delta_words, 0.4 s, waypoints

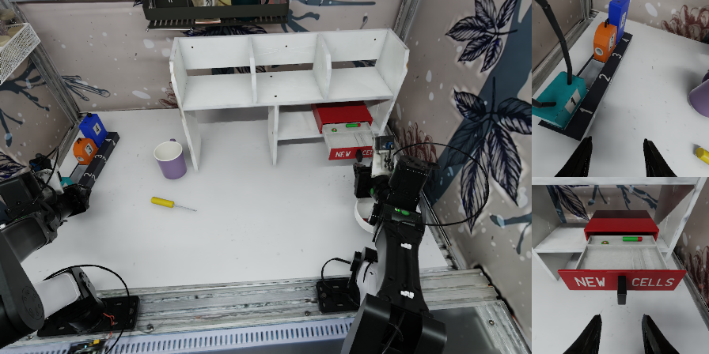R 245 559 511, -11 35 93, 99 1 11, 37. L -494 616 475, -12 54 83, 95 -19 26, 45. Camera 712, 0 76 65, 100 1 0

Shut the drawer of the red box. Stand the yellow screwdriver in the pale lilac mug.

R right 0 close 1 L right 49 down 1 away 4 tipnear 23 ccw 18 tipright 16 close 1
